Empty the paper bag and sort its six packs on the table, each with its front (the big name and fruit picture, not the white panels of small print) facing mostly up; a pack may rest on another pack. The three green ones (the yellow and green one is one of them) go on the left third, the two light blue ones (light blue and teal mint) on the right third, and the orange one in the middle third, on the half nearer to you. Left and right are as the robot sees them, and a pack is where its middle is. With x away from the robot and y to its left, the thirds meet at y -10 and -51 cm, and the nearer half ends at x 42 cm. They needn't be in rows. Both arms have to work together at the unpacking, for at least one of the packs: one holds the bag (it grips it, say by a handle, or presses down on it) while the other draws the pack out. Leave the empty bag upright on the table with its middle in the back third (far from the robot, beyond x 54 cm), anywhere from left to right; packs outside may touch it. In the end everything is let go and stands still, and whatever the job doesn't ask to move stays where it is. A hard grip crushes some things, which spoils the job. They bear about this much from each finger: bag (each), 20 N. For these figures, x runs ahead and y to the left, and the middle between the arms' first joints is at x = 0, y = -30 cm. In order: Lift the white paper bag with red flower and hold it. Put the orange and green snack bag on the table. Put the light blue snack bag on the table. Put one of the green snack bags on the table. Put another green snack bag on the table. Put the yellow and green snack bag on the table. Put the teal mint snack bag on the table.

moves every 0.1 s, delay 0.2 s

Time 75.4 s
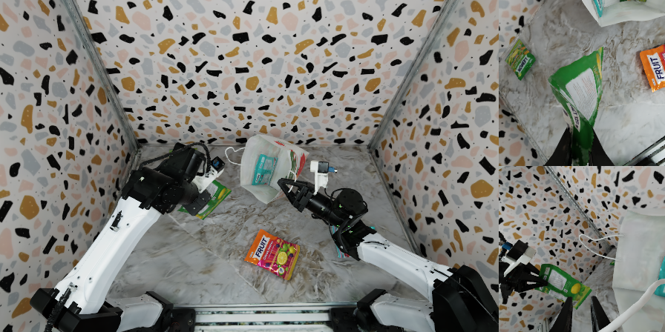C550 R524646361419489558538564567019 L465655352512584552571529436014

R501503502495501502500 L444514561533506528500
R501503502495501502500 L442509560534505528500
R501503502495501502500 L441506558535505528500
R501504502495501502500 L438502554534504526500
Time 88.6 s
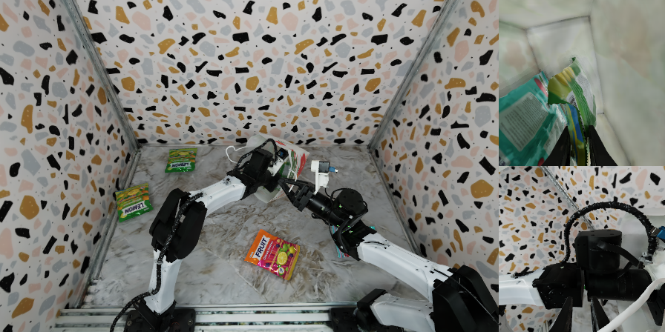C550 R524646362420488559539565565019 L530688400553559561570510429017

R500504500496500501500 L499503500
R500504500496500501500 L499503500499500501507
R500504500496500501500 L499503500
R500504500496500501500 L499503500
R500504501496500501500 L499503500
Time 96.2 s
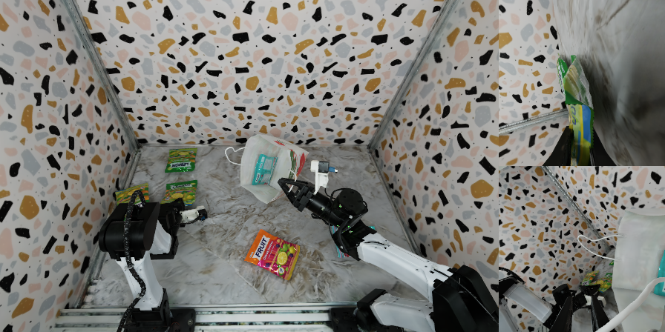C550 R524646362420489558539565566019 L436713386501536593500593464016

R500503501497500501500 L499496502
R500503501497500501500
R500503501497500501500
R500503501496500501500
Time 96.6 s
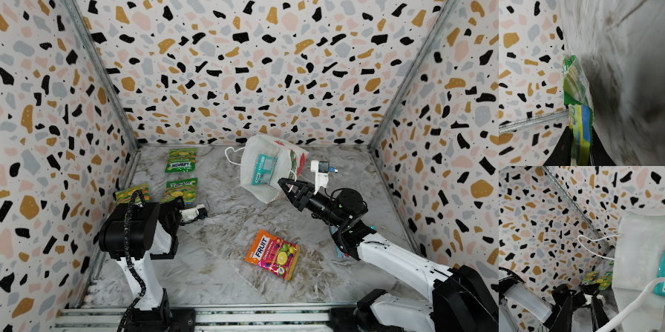C550 R524646362420489558539565566019 L436711387501533594501594467016

R500503501496500501500
R500503501497500501500 L500500500499500501526
R500503501497500501500 L500500500499500501526
R500503501497500501500 L500501500499500501516
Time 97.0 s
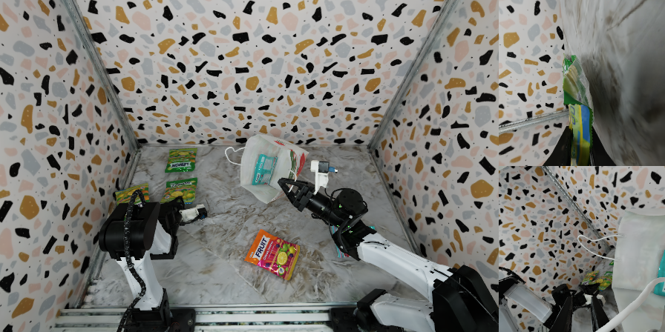C550 R524646362420489558539565566019 L436711387501533595501595467021

R500503501497500501500
R500503501497500501500
R500503501496500501500
R500503501497500501500 L500501490
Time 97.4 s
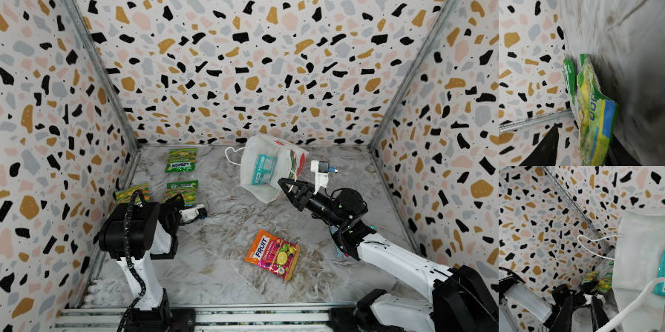C550 R524646362420489558539565566019 L436711387501532595501595468041

R500503501497500501500 L500500480
R500503501497500501500 L499499461
R500503501497500501500 L499495450
R500503501497500501500 L513483468501501491500
R500503501497500501500 L529473491500502482500
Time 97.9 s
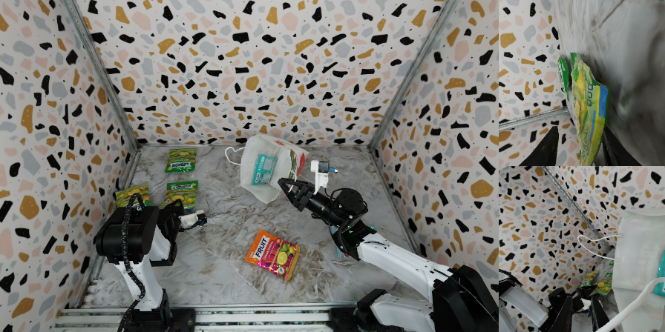C550 R524646362420489558539565566019 L436712378501535594500594465041

R500503501497500501500 L547464515496503471500
R500503501497500501500 L557470522488504464500
R500503501497500501500 L557479509477502461500
R500503501497500501500 L556488491468501460500
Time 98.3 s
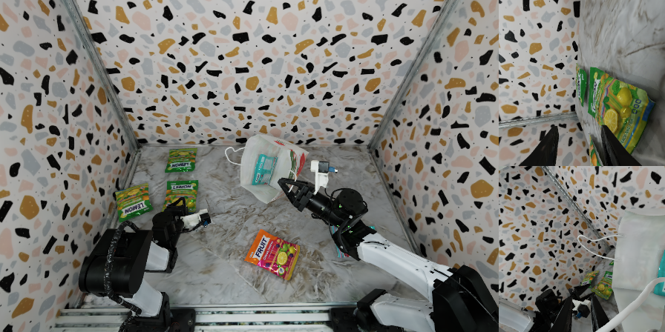C550 R524646362420489558539565566019 L446697377511526596513595473041

R500503501497500501500 L556489473462500461500
R500503501497500501500 L555485466460498462500
R500503501497500501500 L553481470459495464500
R500503501497500501500 L551478475459493467500
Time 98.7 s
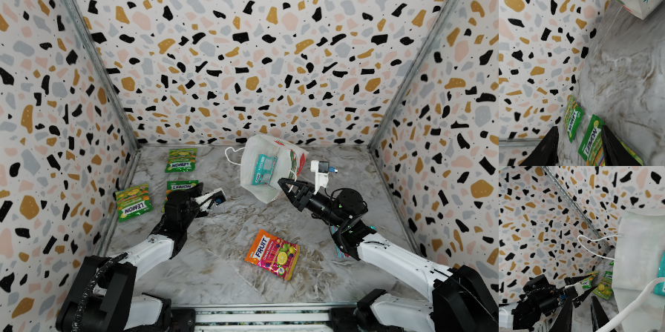C550 R524646362420489558539565566019 L467681379529532590545578457041

R500503501496500501500 L548474483459490469500
R500503501497500501500 L547470486461489470500
R500503501497500501500 L542476488463488473500
R500503501497500501500 L538480488465489476500
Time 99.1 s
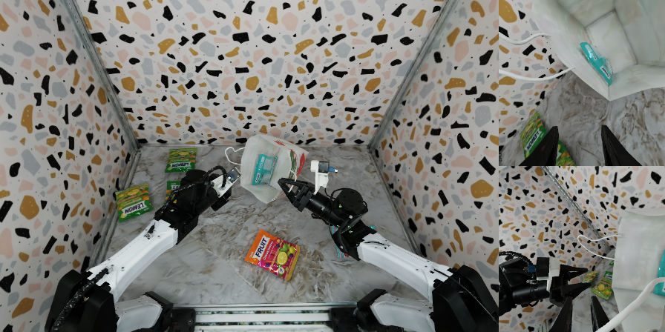C550 R524646362420489558539565566019 L487663374544543579567543439041

R500503501496500501500 L525492490471490483500
R500503501497500501500 L517499492477492488500
R500503501497500501500 L506509492484494495500
R500503501497500501500 L502513494488496499500
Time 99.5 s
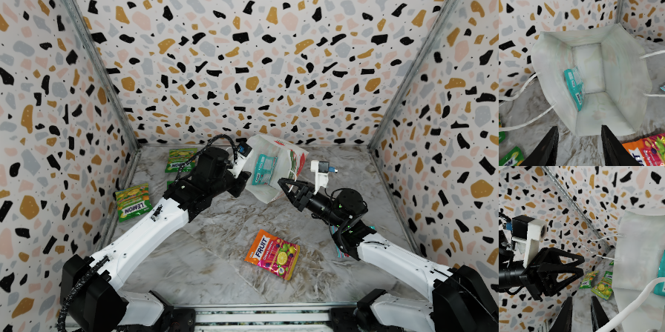C550 R524646362420489558539565566019 L500651373551549571578509438041

R500503501497500501500 L500511496492498501500
R500503501497500501500 L500508497494499501500
R500503501497500501500 L501506498496499501500
R500503501497500501500 L501505498497500501500
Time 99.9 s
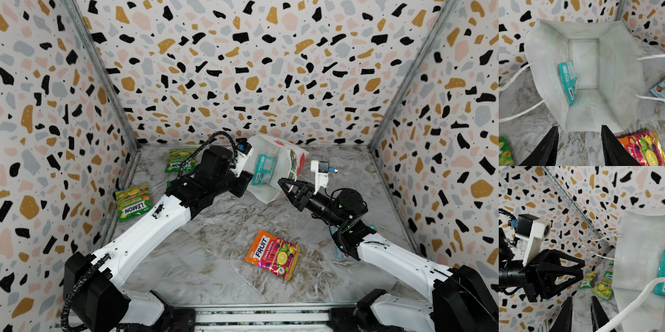C550 R524646362420489558539565566019 L501652372550553568581500441041

R500503501497500501500 L501504499
R500503501497500501500 L501503499
R500503501497500501500
R500503501497500501500
